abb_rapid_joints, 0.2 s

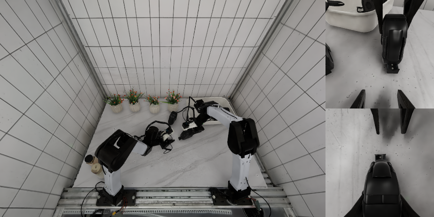R joints 15 121 96 -68 -29 -97, 358 -125 65, -17 44 -88, 93 38 1, 43. L joints -32 111 39 41 27 16, 328 -1 33, 39 -81 -45, -91 -42 -2, 43. Camera -53 61 796, 65 0 -76, 0 -100 0
T_ROB_R: MoveAbsJ [14.8,121.4,96.2,-67.6,-28.7,-97.1], vmax, fine, tool0;
T_ROB_R: g_MoveTo 43.4;
T_ROB_L: MoveAbsJ [-32.2,111.0,39.4,41.2,27.2,16.2], vmax, fine, tool0;
T_ROB_L: g_MoveTo 42.6;

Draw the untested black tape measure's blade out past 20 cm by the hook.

T_ROB_R: MoveAbsJ [14.8,122.2,94.8,-64.5,-28.4,-97.0], vmax, fine, tool0;
T_ROB_R: g_MoveTo 29.7;
T_ROB_L: MoveAbsJ [-32.4,111.4,39.7,39.0,29.3,16.9], vmax, fine, tool0;
T_ROB_L: g_MoveTo 41.9;
